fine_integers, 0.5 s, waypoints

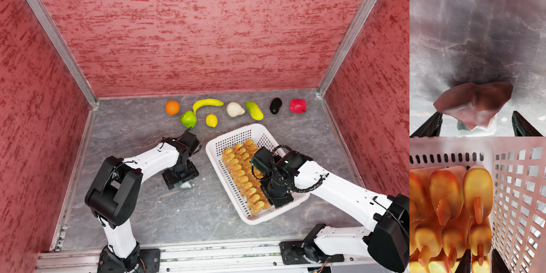R 160 -181 94, 0 -1 -100, -93 -36 0, 18. L 270 129 25, 1 0 -100, 43 -90 1, 71. Camera -107 44 890, 56 -1 -83, -5 -100 -2
15991,-18090,9413,25834,-17752,43,1812,26989,12852,2486,30589,6857,143,7130

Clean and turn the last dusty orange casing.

16210,-19837,17603,25979,-17975,220,3555,25956,14097,9380,30638,6871,-22,7184
